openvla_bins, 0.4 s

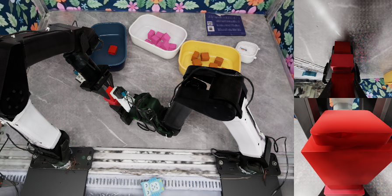R -121 20 757, -82 -26 51, 50 -76 41, 32. L -133 -18 703, 46 62 63, 48 -77 42, 31. Camera 693, 0 -48 -88

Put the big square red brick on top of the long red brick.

128 128 128 128 128 128 67 128 128 128 128 128 128 51
